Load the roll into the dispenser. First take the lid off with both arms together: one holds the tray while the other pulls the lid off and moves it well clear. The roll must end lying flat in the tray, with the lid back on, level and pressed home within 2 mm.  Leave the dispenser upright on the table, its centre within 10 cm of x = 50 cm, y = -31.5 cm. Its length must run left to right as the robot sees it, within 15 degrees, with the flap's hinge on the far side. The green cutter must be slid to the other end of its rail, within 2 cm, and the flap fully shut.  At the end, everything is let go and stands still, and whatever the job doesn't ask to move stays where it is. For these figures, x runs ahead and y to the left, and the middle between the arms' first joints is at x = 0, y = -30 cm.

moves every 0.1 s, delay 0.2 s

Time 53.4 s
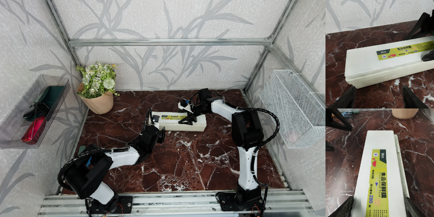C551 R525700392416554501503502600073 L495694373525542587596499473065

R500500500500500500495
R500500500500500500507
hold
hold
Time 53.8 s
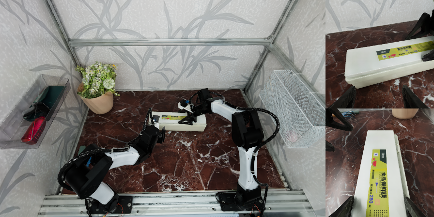C551 R525700392416554501503502600073 L495694373525542587596499473065

hold
R500500500498500500500
R500500500496500500500
R500498501491500501500
R500496502487500501500
R500495504481500502500
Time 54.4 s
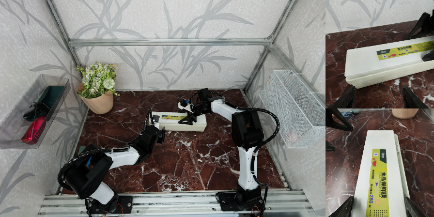C551 R525700391416554500503504600073 L495694373525542587596499473065

R500493504478500503500
R500493503475500504500
R501492500473501504500
R502493498473501504500
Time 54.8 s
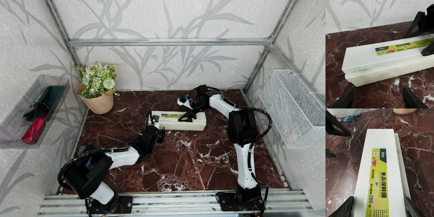C551 R524698394417555492503519598073 L495694373525542587596499473065

R502493497474501504500
R502495495478501504500
R502496494482501504500
R502498492487500504500
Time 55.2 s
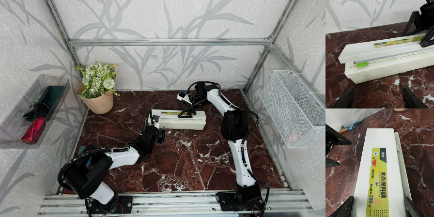C551 R524696396417552482504538593073 L495694373525542587596499473065

R501499492489500504500
R501499492491500504500
R501499493492500504500
R500500494492500504500
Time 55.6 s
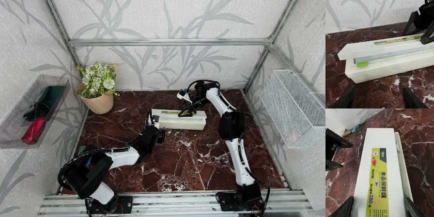C551 R525695396417551479504544590073 L495694373525542587596499473065

R499500495494500504500
R498500496495500503500
R498501496497500502500
R498501498
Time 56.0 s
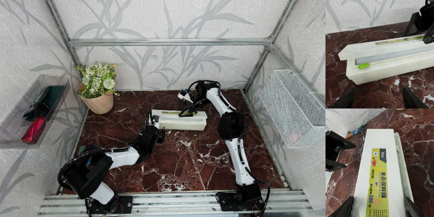C551 R525695396416549477504548588073 L495694373525542587596499473065

R498502499
hold
hold
hold
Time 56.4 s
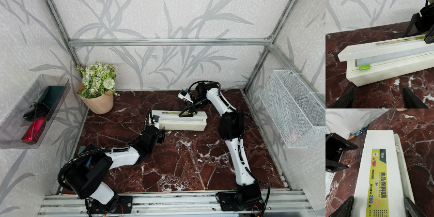C551 R525695395415546476503550587073 L495694373525542587596499473065

hold
R500502501
hold
R501502501
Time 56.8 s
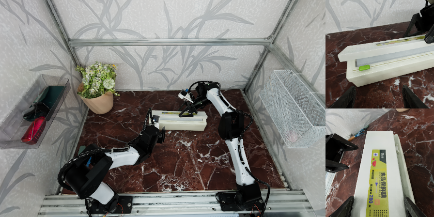C551 R525695395414546476503551586073 L495694373525542587596499473065

R501502501
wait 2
L493501511501500499479
L485502522502500499479
L488505528501500499489
L493508530
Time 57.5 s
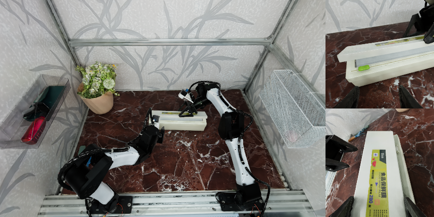C551 R525695395414545476503551586073 L494694375526541587596498472045

L503504527
L506497527503503500500
L504493525504501499500
L502494522504500499500
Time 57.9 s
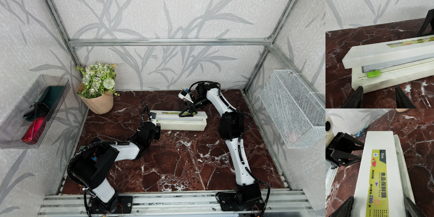C551 R525695395414545476503551586073 L492698382525543587596498473045

L501498517503500500500
L500502514
L499505510
L499507508501500501500
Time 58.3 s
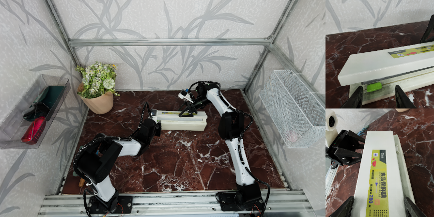C551 R525695395414545476503551586073 L492699386525542587596498473045

L499504507
L498502506
L498500506
L498500506
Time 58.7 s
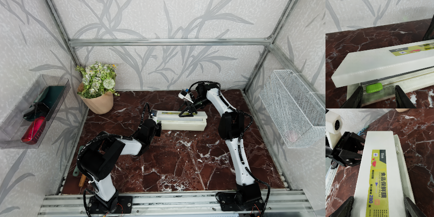C551 R525695395414545476503551586073 L492700386525542587596498473045

L498501506
L498501506
L498500505
L499500504
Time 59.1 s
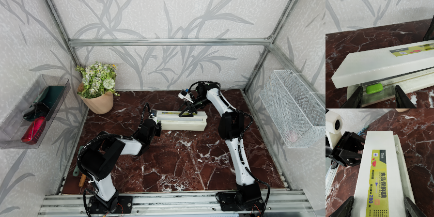C551 R525695395414545476503551586073 L492700387525541587596498473045

L500500502
hold
hold
hold
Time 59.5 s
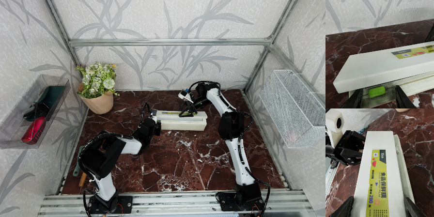C551 R525695395414546476503550586073 L492700388525541588596499473045

L499500501500500500471
L498501501500500500471
L498501501500500500485
L499501500500500500491
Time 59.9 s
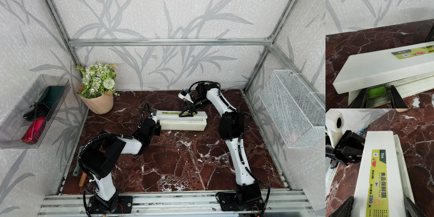C551 R525695395414546476503550587073 L492700388525541588596499473028

L499501500500500500491
L499501500500500500491
L502501500
L504501499
L511501499
L517501498501500500490
L527501498
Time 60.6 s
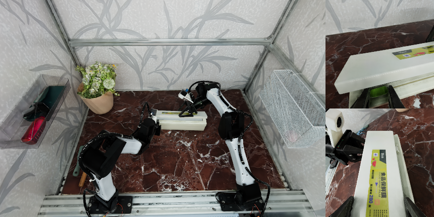C551 R525695395414546477503549587073 L492700388525541588596499473025

R500500498 L535501497502500499490
R500500498 L542500496503499499490
R500500498 L544500496503499499490
R500500498 L547500496503499499490
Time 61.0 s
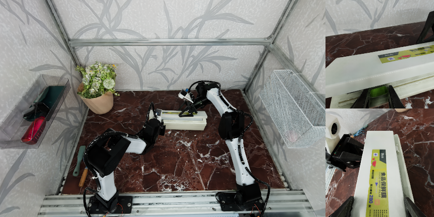C551 R525695396414547477503549587073 L499701388525539588596499473025

R500501498 L549500496504499499490
R500501498 L550500495503499499490
R499501497 L550500495
R499500497 L552500494
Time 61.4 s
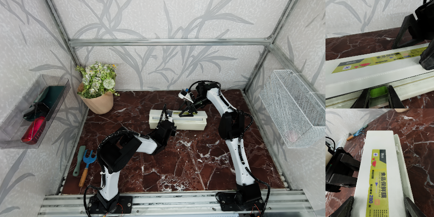C551 R526695396414547478503548588073 L514701388525536590596499473025

R498500496 L554501493
R498500496497500500500 L553501493
R498500496497500500500 L552501493
R498500496497500500500 L549501493
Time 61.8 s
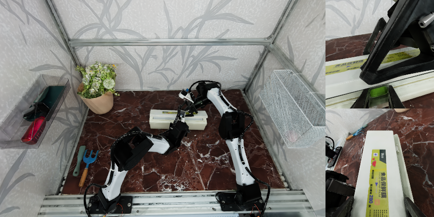C551 R526695396414547478503547588073 L530700388525534591596500474025

R498500496497500500500 L546502493
R498500496497500500500 L541501493
R498500496497500500500 L538502493
R498500497497500500500 L533502493
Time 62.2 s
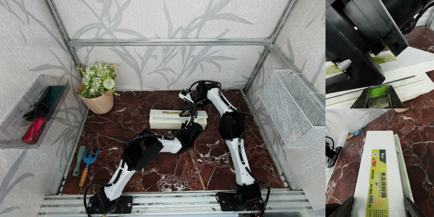C551 R526695396414547478503547588073 L547701387525534591597500474025

R498500497497500500500 L529502493
R498500497497500500500 L519502494
R498500497 L511502495
R498500497 L505502495
